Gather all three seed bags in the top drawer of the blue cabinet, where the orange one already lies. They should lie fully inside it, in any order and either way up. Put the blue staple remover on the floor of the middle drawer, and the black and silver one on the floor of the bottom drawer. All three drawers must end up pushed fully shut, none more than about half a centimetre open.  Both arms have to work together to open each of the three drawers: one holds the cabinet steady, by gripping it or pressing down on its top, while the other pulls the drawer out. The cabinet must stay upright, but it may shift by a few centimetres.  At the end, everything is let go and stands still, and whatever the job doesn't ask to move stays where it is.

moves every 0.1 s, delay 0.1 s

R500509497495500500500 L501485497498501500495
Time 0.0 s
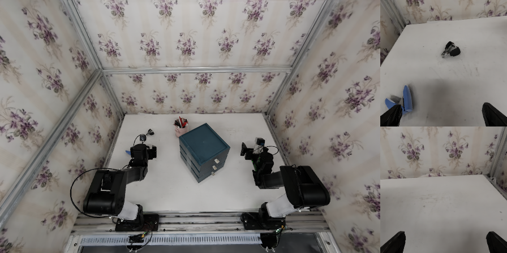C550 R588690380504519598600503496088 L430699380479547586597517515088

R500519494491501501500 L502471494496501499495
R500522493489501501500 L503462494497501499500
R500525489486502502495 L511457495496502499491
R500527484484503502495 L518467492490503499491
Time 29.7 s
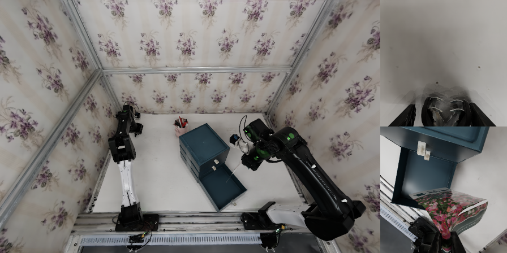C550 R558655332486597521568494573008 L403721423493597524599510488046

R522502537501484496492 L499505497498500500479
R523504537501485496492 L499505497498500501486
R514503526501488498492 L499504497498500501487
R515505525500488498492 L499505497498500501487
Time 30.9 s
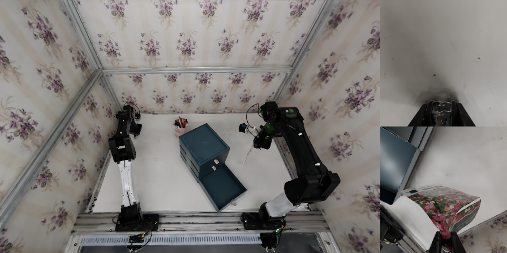C550 R578662356493599513546491588008 L403721420492598520599510488028

R527519529494492496492 L525437477503505499490
R520517521495493497492 L521438492508505499490
R519518522497492497492 L523439492510506499490
R519520523499492498492 L525444487510506499490
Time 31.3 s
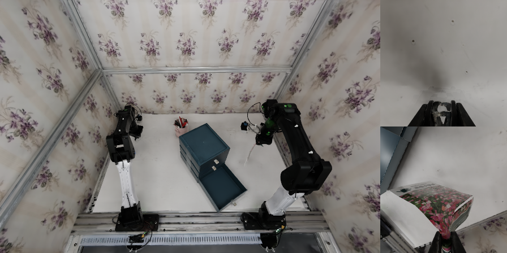C550 R584668363495599509541494591008 L408716411494599513598508485028

R522524529499492498492 L528447479509507498490
R529529522500494498492 L530443481511507498490
R532529511501495499492 L531442485514507498490
R535526495501496499492 L531443484514507498490
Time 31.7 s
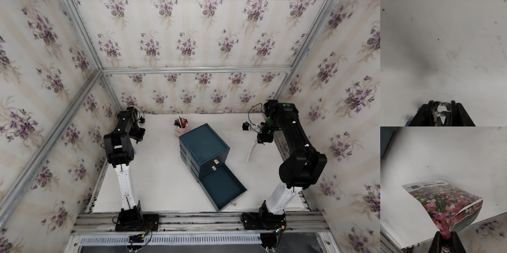C550 R591675370497600508536494593008 L415710400495600508598507480028

R537522485500496499492 L532446482513508498490
R536514482501496499492 L532449482512508498490
R536513483503496498492 L532451480512507497490
R536517485503496498492 L532453478511507497490
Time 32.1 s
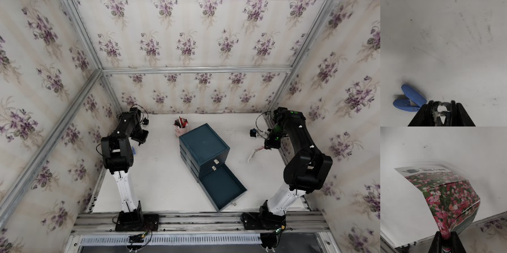C550 R602683365497600507535495593008 L424703390495599510596507474028

R535521486504496498492 L532454477511507496490
R531525486504497498492 L533454477511507496490
R527528486504497498492 L534456475510506495490
R517531482503498498492 L536458473509506495490
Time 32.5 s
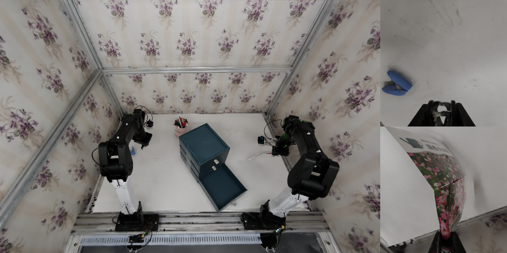C550 R613690359499600508535493593008 L432697382496599512594508467028

R511532480503498498492 L537460471508506494490
R507532478502498499492 L537462469508505494490
R504531477502498499492 L537463468507505494490
R502531477 L537464468507505493490
